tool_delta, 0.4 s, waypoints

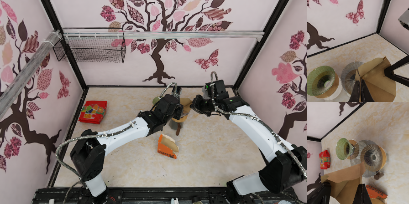R 195 634 512, -42 73 55, 81 57 -15, 1. L 120 618 517, 49 39 78, 86 -4 -52, 1. Camera 885, 0 76 65, 100 0 0

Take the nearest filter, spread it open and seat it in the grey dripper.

R501496500506508478499 L500489503511494482499
